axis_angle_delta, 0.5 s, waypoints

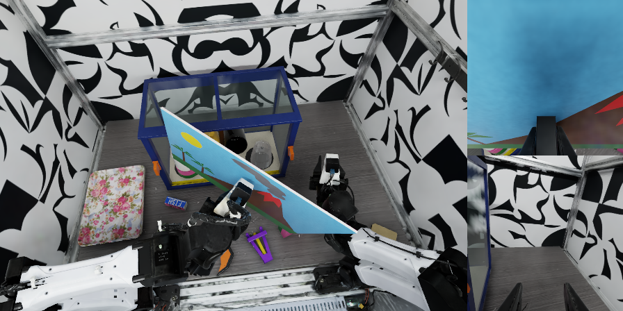R 299 -278 225, 96 -28 5, -28 -94 17, 40. L 171 7 340, 84 -49 -24, -55 -78 -30, 14. Camera -93 30 889, 56 -4 -83, -10 -99 -3

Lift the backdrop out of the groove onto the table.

right position: -0.8 7.2 0.1; rotation: -0.63 0.38 0.68 41.3; gripper: 4.0
left position: -5.6 -4.1 -1.1; rotation: 0.10 0.21 -0.97 37.7; gripper: 0.0
